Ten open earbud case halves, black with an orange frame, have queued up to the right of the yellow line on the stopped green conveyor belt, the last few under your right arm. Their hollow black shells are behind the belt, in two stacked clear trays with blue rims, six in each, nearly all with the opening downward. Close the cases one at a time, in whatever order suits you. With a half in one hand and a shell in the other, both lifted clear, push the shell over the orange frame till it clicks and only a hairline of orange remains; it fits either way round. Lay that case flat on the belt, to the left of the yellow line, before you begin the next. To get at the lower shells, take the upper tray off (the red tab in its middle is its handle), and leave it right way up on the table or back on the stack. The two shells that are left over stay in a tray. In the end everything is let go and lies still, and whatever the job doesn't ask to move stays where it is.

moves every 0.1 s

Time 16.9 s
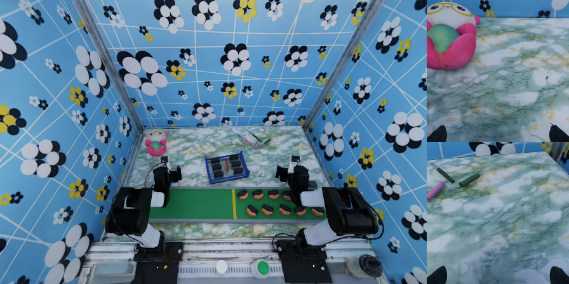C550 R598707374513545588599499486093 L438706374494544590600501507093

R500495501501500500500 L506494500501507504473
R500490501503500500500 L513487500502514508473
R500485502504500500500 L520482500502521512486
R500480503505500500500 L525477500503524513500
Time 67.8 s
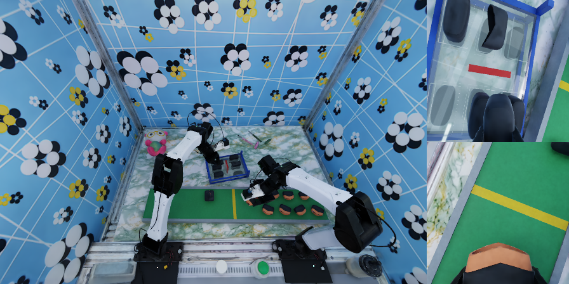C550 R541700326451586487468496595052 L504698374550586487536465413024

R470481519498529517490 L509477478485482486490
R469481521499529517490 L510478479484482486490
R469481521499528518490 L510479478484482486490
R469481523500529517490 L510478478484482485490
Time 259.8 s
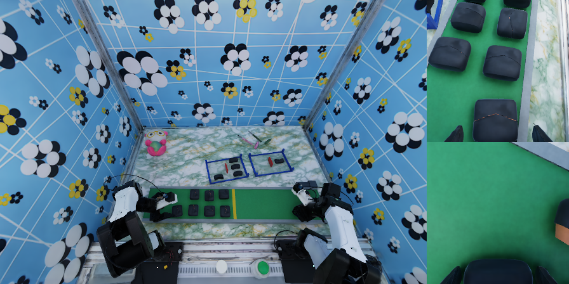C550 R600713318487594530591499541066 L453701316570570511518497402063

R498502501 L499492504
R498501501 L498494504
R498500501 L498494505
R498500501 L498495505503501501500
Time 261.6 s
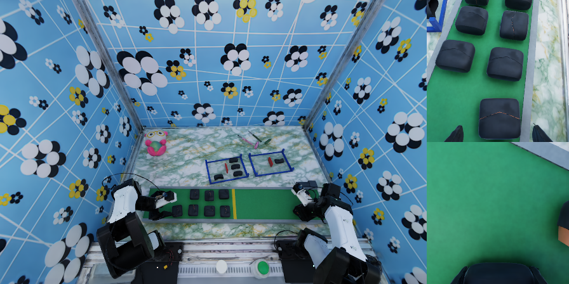C550 R599713318486594531591500541052 L452699317570571512517499401063

R500488500
R500479500
R501470501
R487471506500494499490
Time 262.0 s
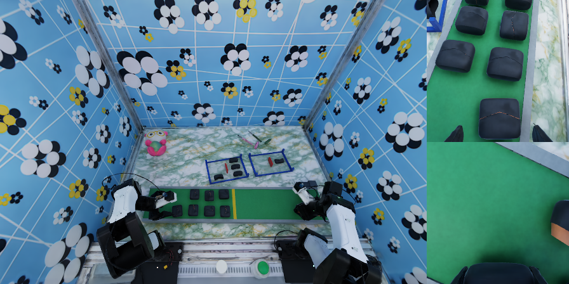C550 R599709319486594530591501541052 L452699317570571512517499401063

R472476509500488499490
R470484507499488499490
R471488507498489499490
R472489511499490499490
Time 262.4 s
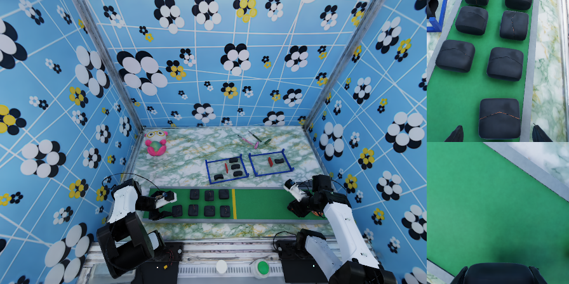C550 R588705321480594527582501557052 L452699317570571512517499401063

R470488513500488499490
R468490516501488499490
R467491519502488498490
R468492520503488498490
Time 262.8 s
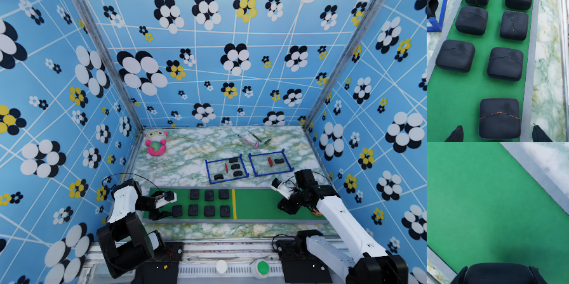C550 R576704323475595519570504572052 L452699317570571512517499401063

R467493522505488499490
R465495523505488499490
R464493524506487500490
R462495525506487500490
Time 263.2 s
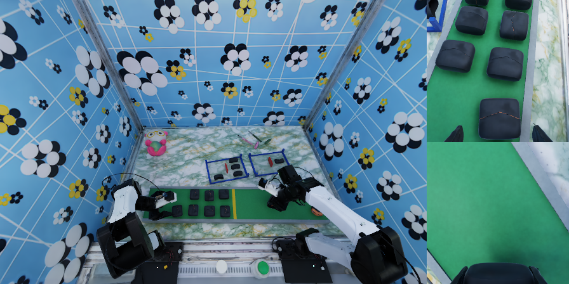C550 R565706326473595513556505582052 L452699317570571512517499401063

R461498525507486500490
R461499523507486500490
R461501524507486501490
R460502526507485501490
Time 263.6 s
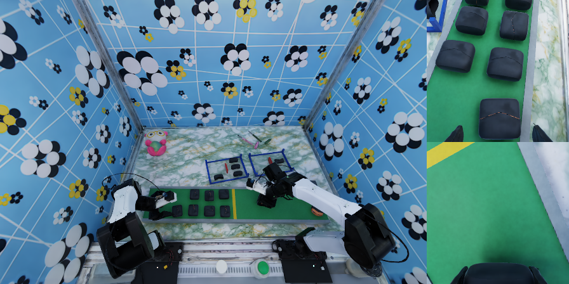C550 R553709330471595508542505590052 L452699317570571512517500402063

R466501523507488501490
R477503518506492501490
R488503514506496502490
R493503511505498501490 L506500501499502500500
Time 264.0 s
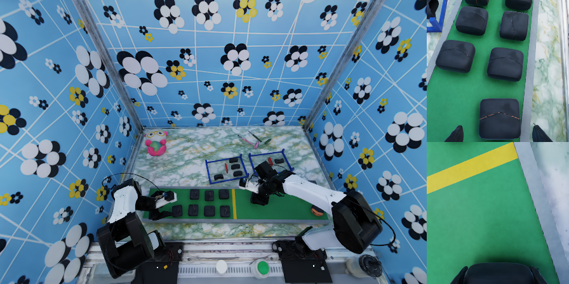C550 R547712333470595508536503593052 L452699317570571512517499401063

R495504508504498501490 L511500502499504500500
R497504505503498500490 L519499504499506500500
R498504503 L522499508500506501500
R499502503502499500517 L528499511500507501500
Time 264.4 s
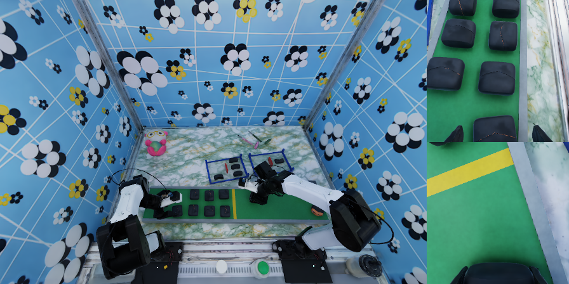C550 R546713334469595510535502594054 L459699316571571503506498400063

R499501502502499500517 L531498514500507501500
R499495502502499499513 L536498516499506500500
R499489501 L539498517499506500500
R499488501 L528500516
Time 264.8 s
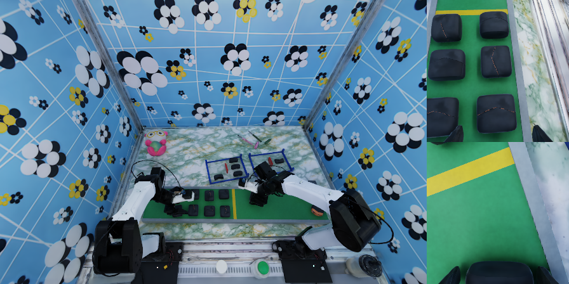C550 R546713334469595509535502594068 L471698318570571492492497400063

R499476503 L529500516500501500500
R498464504 L533500517500501500500
R498461505503499500500 L533500516501503500500
R499465508502497499500 L536500518501503500500
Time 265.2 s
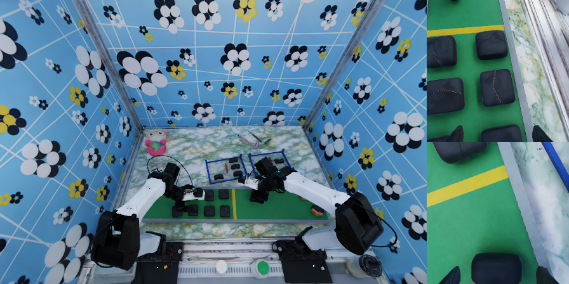C550 R545705335468594511534501594068 L481697319569571485485494401063

R500474510500496497500 L538500519502502500500
R500479512499495497500 L539500518503502500500
R499486517498493496470 L541500518503502500500
R500491522498492495470 L542501520504501500500
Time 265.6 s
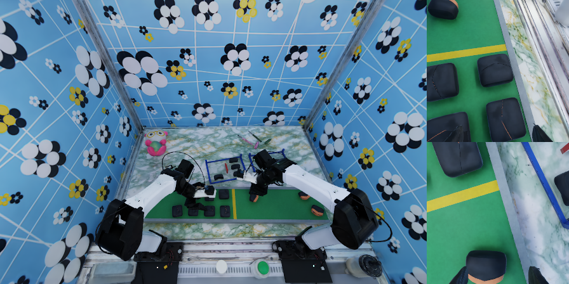C550 R544699340470595509529500596047 L493697320568570479478492403063

R498492525498491495485 L544502520504501501500
R496495528498489496500 L545503521505501501500
R496497530498488496500 L545504522506500501500
R496499531498487496500 L546504523506500501500
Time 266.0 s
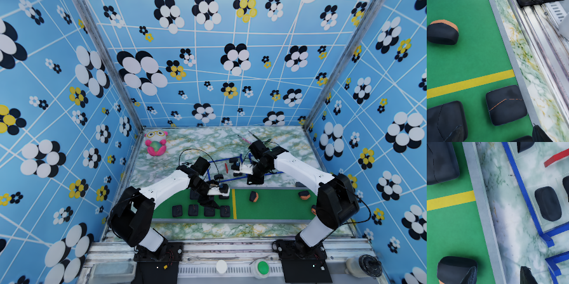C550 R541699351473596505521501598039 L507697322566570474472491404063

R497499520498490497500 L533504520506498501500
R496501520498489497500 L533505521507498500500
R496503523498488496500 L537506520507499500500
R494506532498487496500 L545507522507500500500
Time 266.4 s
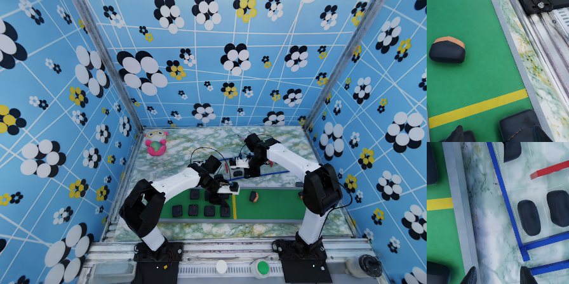C550 R539700361475597502510501599039 L518698324565571472469492405063

R497505523498490497500 L537505520507499499500
R498507520498489496500 L536505521507498499500
R496507522498488496500 L539506522507498499500
R494509529499487496500 L545508525507499499500
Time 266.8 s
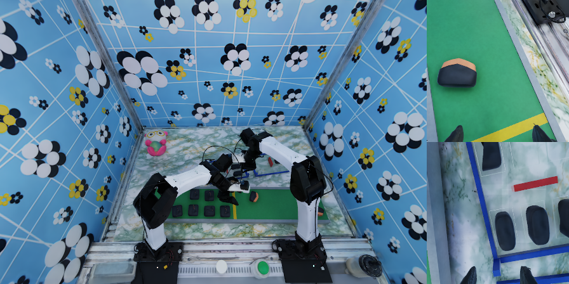C550 R535703370477597499499501600039 L529699327564571471467492406063

R498510522499489495500 L538508520507499499500
R501510514498490495500 L531508519507498499500
R501507510499491495500 L527506519507497498500
R500506511500492495500 L527506520507498498500
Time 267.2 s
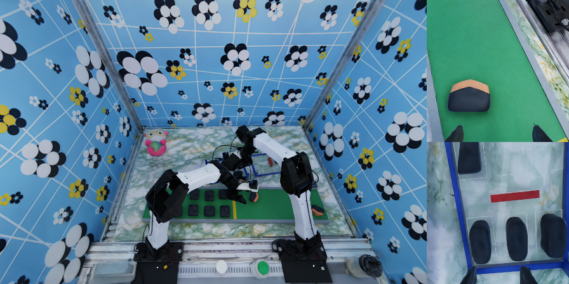C550 R533707377479598498490500599039 L537701329564571471465493407063

R501506509499493495500 L525506519506498498500
R501505507499494495500 L522506518506498498500
R502504505499495496500 L519505516506498498500
R503504503499496496500 L517505515506498499500
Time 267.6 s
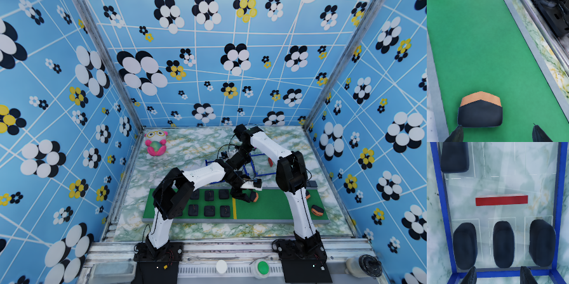C550 R532709381480598498485499599039 L542702331564571470464493407063

R503504503499496496500 L517504515506498498500
R503504504499496496500 L517505514506497499500
R503504504499497496500 L516506514506497499500
R504503501498498496500 L514505513506498499500
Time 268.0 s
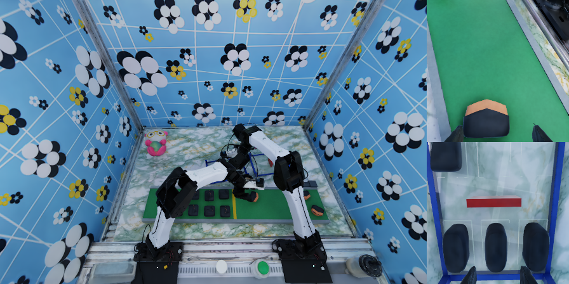C550 R531710383481598498482499598039 L545703332564571470464494407063

R505501499498498496500 L511504513506498498500
R505500497498499496500 L509503513506497498500
R505500497498499497500 L508503512506497499500
R505500497498499497500 L508503512506497499500
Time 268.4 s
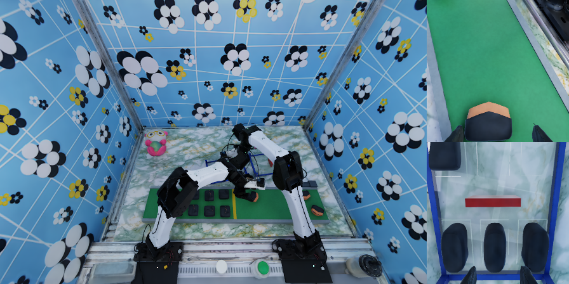C550 R531710383482598497481499598039 L545703332564571471464494407063

R505500498499499497500 L508503512506498499500
R504501498499500497500 L507503510505498498500
R503501498 L506502508504499498500
R502501499 L504500505503499499500
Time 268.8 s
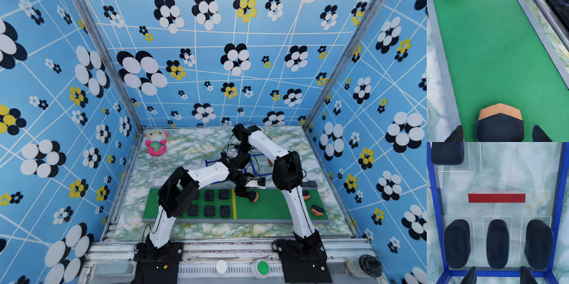C550 R532710383484599496481501598039 L547704335565572475466499406063

L502501502
hold
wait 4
R499506500 L498504497
R498511499 L497508494
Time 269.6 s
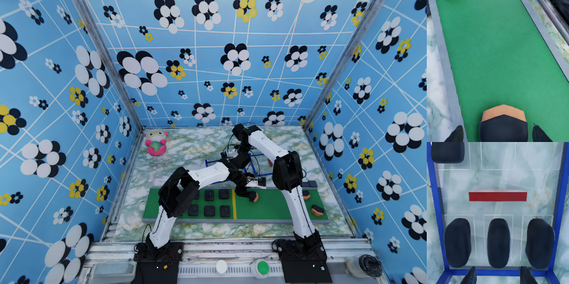C550 R532711383484599496481501598039 L548704335566572476466500406063

R498516499 L497513494
R498518499 L496517494
R498515500 L497515496
R498513500 L497515498
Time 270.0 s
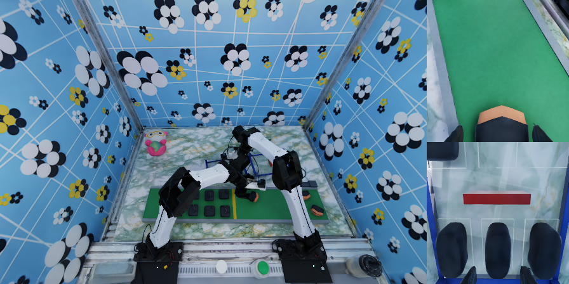C550 R532714383484599496481501598039 L548707335566571476466500406063

R498511499 L497513497
R498511499 L496514497
R498511499 L496514497
R499512498 L496514497
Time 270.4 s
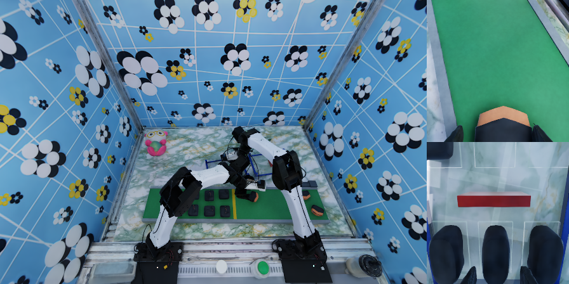C550 R532716383484599497481500598039 L548709335566571477466501406063

R499512497 L495513496
R499510498 L495511496
R499508498 L495509496
R499507497 L496508497
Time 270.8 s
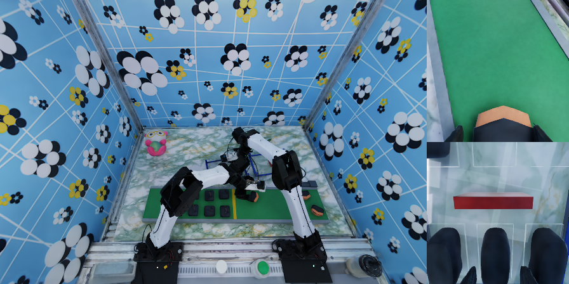C550 R532717383484599497481500598039 L548710335566571477466501406063

R499507497 L496508497
R499506497 L495508496
R499504498 L496507496
R498502499 L497504498
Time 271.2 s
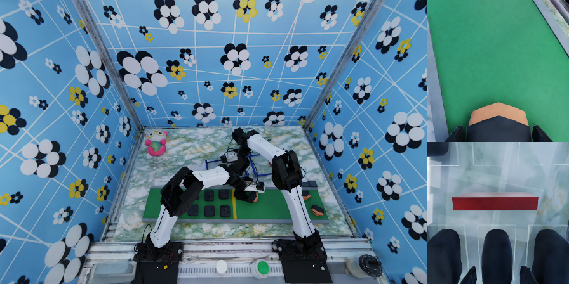C550 R532718383484599496481501598039 L547712334565572476466499406063

R499502498
R499501498
hold
hold
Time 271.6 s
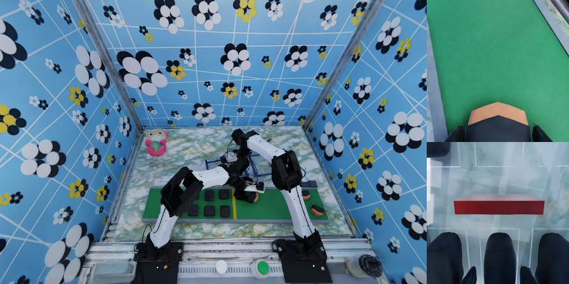C550 R532719382485599496481501598039 L547712334565572476466499406063

hold
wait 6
R500498501500501501473 L500500500499501500475
R500498501500501501473 L500500500499501500475
R500499500500500501486 L500500500499501500486
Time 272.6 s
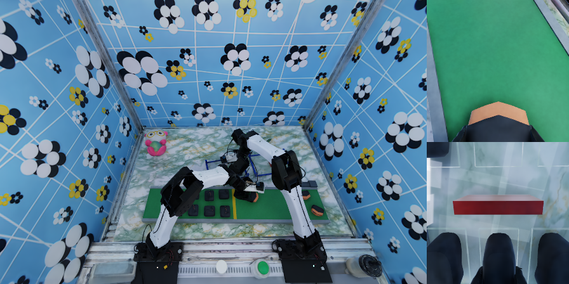C550 R532719382485599496481501598024 L547712334565572476466499406052

R500499500500500501488 L500499499499501500486
R500499500500500500488 L501499499499501500486
R500498500500500500488
R500493500 L500494499
R500487500 L500488499
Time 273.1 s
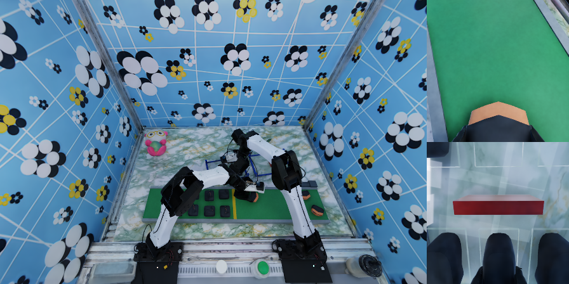C550 R532719382485599496481501598024 L547712334565572475466498406052

R500478500 L500479499
R499469501 L501470499
R498467498497507504490 L500465501501499497490
R498468493493514508490 L497462501502498495490
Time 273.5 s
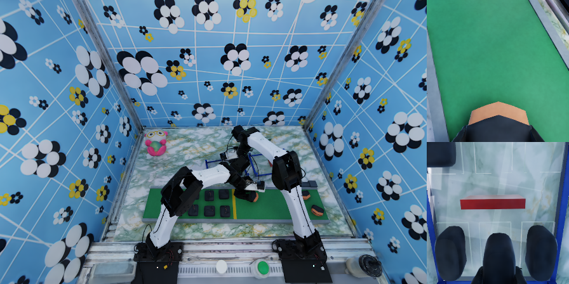C550 R531713382483598496484502599024 L546710333563573474466495406052

R498471487490519511490 L492462502503495494490
R496469486489521512490 L488462503503493493490
R494466485489523513490 L483468504502490493490
R491466483489524514490 L482473507502489492490
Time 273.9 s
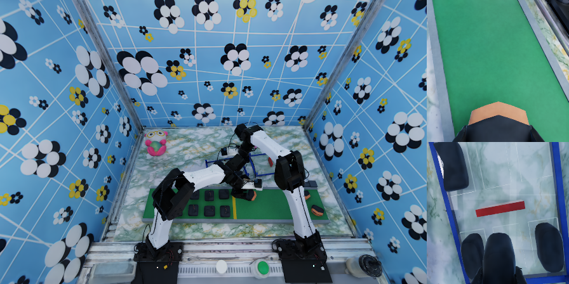C550 R530708379472595489503512599024 L542704333566572477471496404052

R489469479487524514490 L481477508502487491490
R487470480488524515490 L480477509503487490490
R484469483489524515490 L480476510504486489490
R483468484489523516490 L480476512505485488490
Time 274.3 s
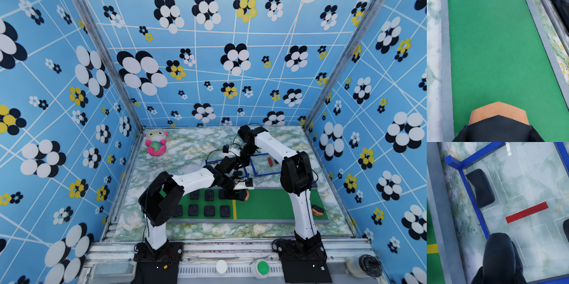C550 R528704372461591484521526594024 L534703332569570483481495402052

R481469485489523516490 L479477512506485488490
R481471485488523516490 L478478513506484488490
R480474485487522515490 L478479514506484487490
R479475486487521516490 L477480514506483487490
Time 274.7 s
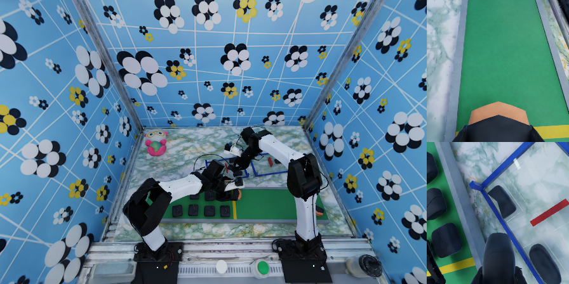C550 R524699365446582482540544581024 L524703333576565494496496400052

R478476486486520516490 L476481515506483487490
R477476485486520516490 L476480515506483487490
R474476485486518515490 L476479516507483487490
R473476485486517515490 L476479516507483487490
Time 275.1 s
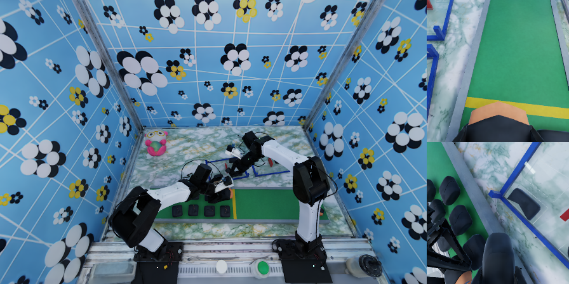C550 R520697358435573481550561562024 L514703334580560507512496401052

R473477486485516516490 L476480515507483487490
R474478486484516516490 L476480516507483487490
R479479493490511513490 L485480514507488490490
R480478495491509512490 L486480514507489490490
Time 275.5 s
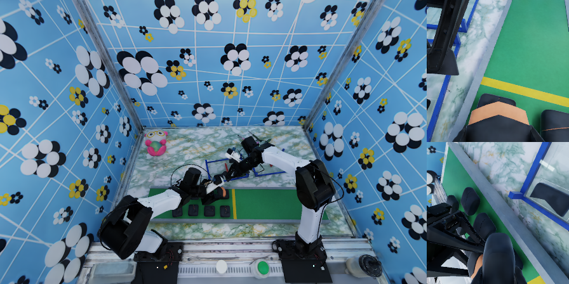C550 R515695353426564479553574542024 L506702336582554518525495403052

R480477495492508512490 L487480514507489490490
R482479492492507511490 L484483511507489491490
R485481494495505509490 L490483510507492492490
R486480497497504509490 L493482510507493492490
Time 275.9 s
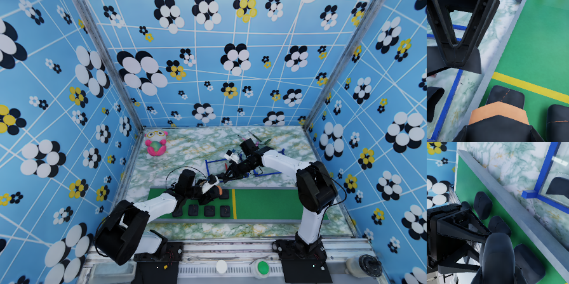C550 R511694350421558479552580529024 L502702337582551525533494406052

R488481498498503509490 L493482510507493493490
R489482496497502509490 L491483509507493493490
R488482496498502508490 L491483509507493493490
R488482496498502508490 L491483509507493493490
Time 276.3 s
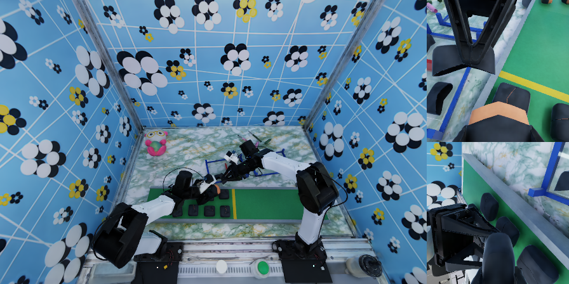C550 R510694348419554478551584521024 L499702338582549530537493408052

R488482495498502508490 L491484508507493493490
R490482497500501508490 L494483507507495494490
R492482500502500507490 L497483507507496495490
R494483502504499506490 L499483507507497495490
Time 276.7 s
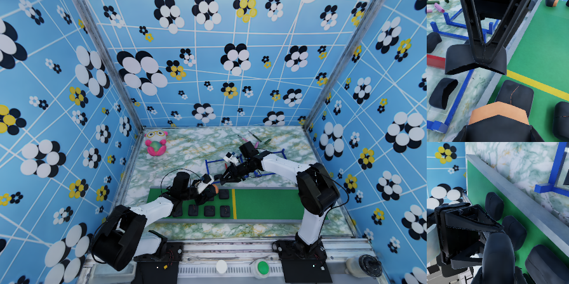C550 R508693347417552478550585515024 L498701338582547532540492409052

R495483502505499506490 L499484506507497496490
R495484502505499506490 L499485506507498496490
R495484501505499506490 L499485506507498496490
R496486501504498505490 L499488506506498497490
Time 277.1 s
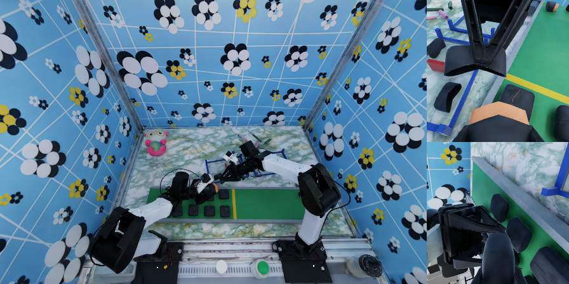C550 R508690347416550479547587517024 L497699339583544535541495409052

R497492500503499503490 L500492504504498498490
R498497500 L500496502
hold
hold
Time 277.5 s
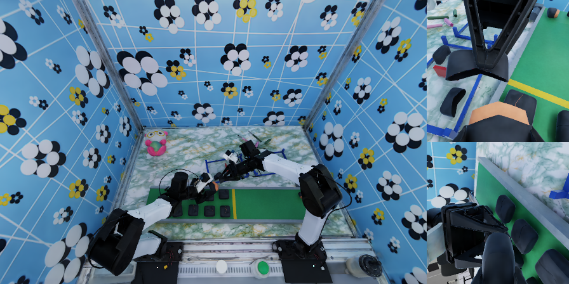C550 R507689347415548479545587519024 L497697340583542537542497409052

hold
hold
hold
hold
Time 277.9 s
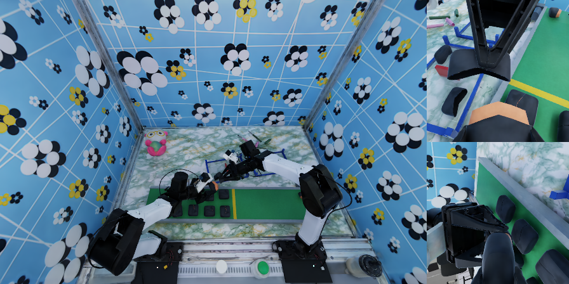C550 R507689347415548479545587520024 L497697340583542538543497410052

R501501499500499500490 L502500502
R501501498501499500490 L503499505
R501501498 L503497507
R501501498 L504494509500501499490
R501502499 L505492510
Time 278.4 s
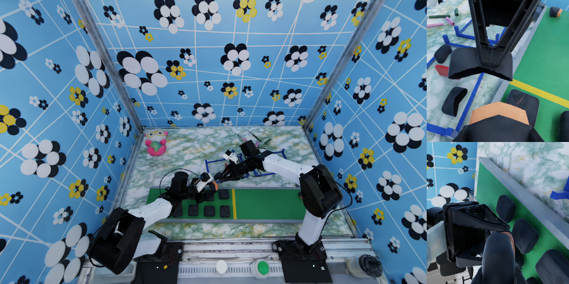C550 R507689347415548479544587520024 L498697341582542538543497410052

R501502499 L506491510502501499490
R501502499 L506491509
R501502499 L505492508
R501502499 L505491509
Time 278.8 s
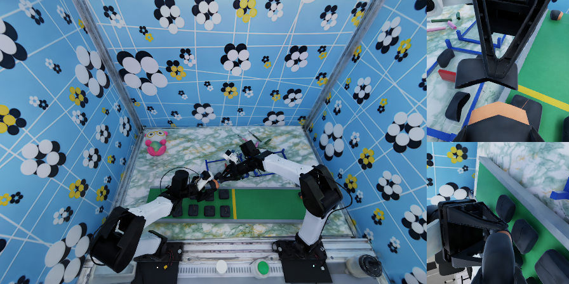C550 R507689347415548479544587521024 L498696342583541538543498410052

L505493507
L504496505
L503498504
L503498504
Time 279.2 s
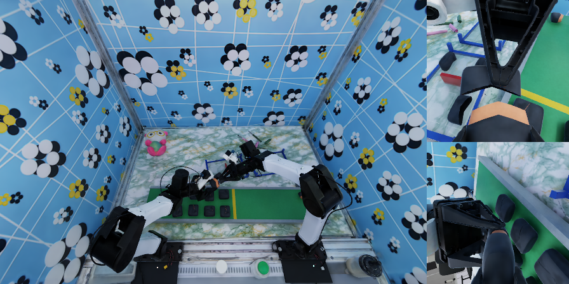C550 R507689347415548479544587521024 L499695343583541539543498410052

L503498504
L503499503
L501500501
hold
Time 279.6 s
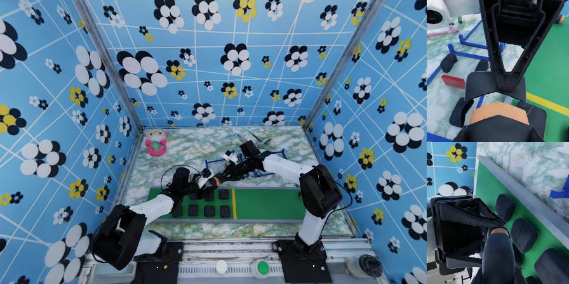C550 R507689347415548479544587521024 L499694344583541538543498410052

hold
hold
hold
hold
L502497501501501499490
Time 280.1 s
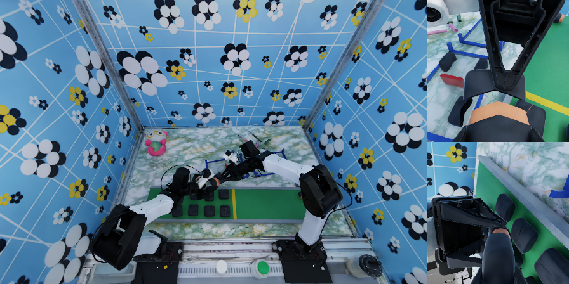C550 R507689347415548479544587521024 L499695344583541538543497410052

L503495503
L503494505502500499490
L503493506
L502494506502500499490
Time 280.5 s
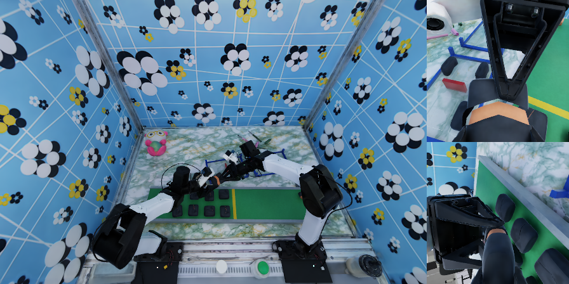C550 R507689347415548479544587521024 L500693345583540538542498409052

L502494506
L503496506
L503496506
L505496504503500496490
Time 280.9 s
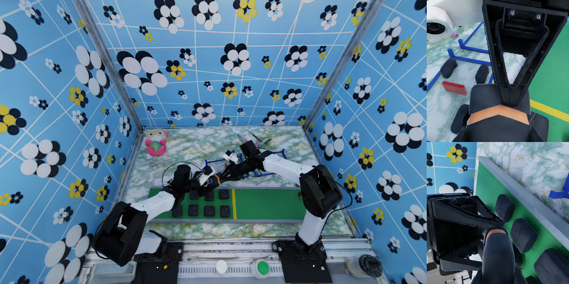C550 R507689347415548479544587521024 L501693346584540537541498409052

L506496502504501493490
L507495501506501491490
R498500498 L507497502506500489490
R498500498 L508495502507500488490
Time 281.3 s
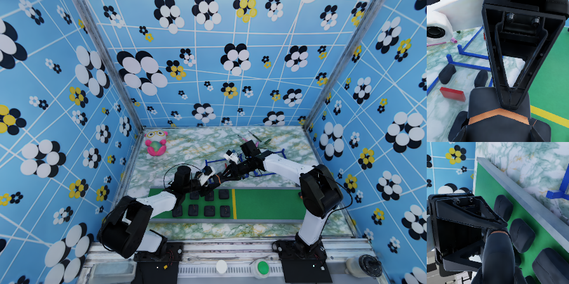C550 R508690348415549480545587520024 L502693347587534537540497408052

R498499498 L506494502506500490490
R496497497 L504491500506499493490
R495496496500497502490 L503490499505499495490
R495496496500497502490 L503491499505499496490
